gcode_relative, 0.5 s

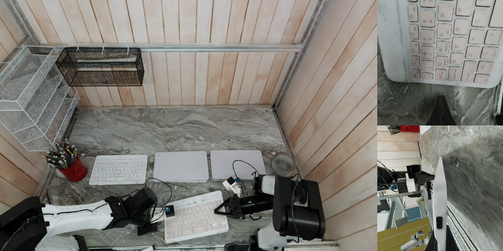R 137 -175 84, -6 93 -37, 1 -37 -93, 6. L 121 50 22, 7 -46 -89, -99 -15 0, 0. Camera -119 -60 908, 63 -2 -78, -2 -100 0

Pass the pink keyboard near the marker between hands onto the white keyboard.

T1 G91 G1 X-0.4 Y-0.1 Z-0.2 A0.0 B0.0 C0.0 S0.0
T2 G91 G1 X0.1 Y-0.3 Z0.4
